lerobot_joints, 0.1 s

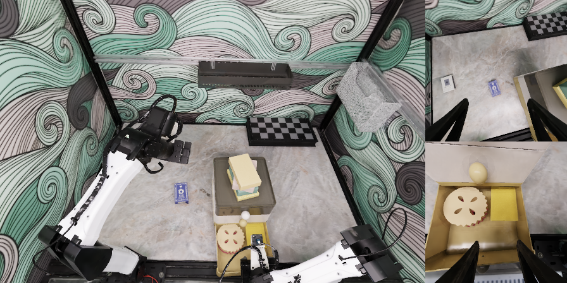R joints 108 89 54 -73 37 110, 37 -95 90, 65 -4 -76, 4 -100 9, 59. L joints -25 80 95 -70 -6 -12, 311 181 305, 58 -16 -80, -20 -98 4, 91. Camera -144 60 877, 66 -1 -75, 2 -100 2
{"right_j1.pos": 107.8, "right_j2.pos": 89.3, "right_j3.pos": 54.3, "right_j4.pos": -73.1, "right_j5.pos": 36.9, "right_j6.pos": 110.3, "right_grip.pos": 64, "left_j1.pos": -24.6, "left_j2.pos": 79.8, "left_j3.pos": 95.2, "left_j4.pos": -69.5, "left_j5.pos": -5.7, "left_j6.pos": -12.0, "left_grip.pos": 99}

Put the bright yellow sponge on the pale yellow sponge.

{"right_j1.pos": 105.1, "right_j2.pos": 91.2, "right_j3.pos": 56.0, "right_j4.pos": -74.5, "right_j5.pos": 34.6, "right_j6.pos": 111.5, "right_grip.pos": 65, "left_j1.pos": -24.6, "left_j2.pos": 79.8, "left_j3.pos": 95.2, "left_j4.pos": -69.5, "left_j5.pos": -5.7, "left_j6.pos": -12.0, "left_grip.pos": 100}
